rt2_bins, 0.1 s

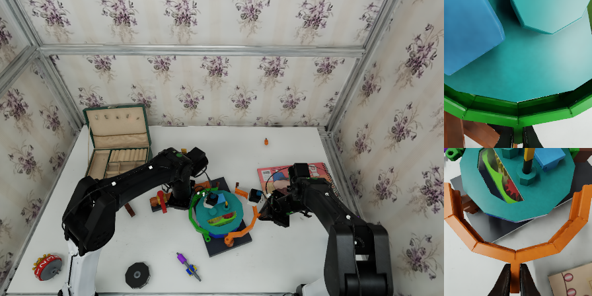R 267 -207 80, 10 56 -82, 99 -17 0, 9. L 310 52 65, 0 1 -100, -99 17 0, 9. Camera -113 -62 867, 65 -1 -76, 0 -100 2

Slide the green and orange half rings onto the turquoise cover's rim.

0 128 128 128 128 128 128 255 128 127 128 128 128 128 255
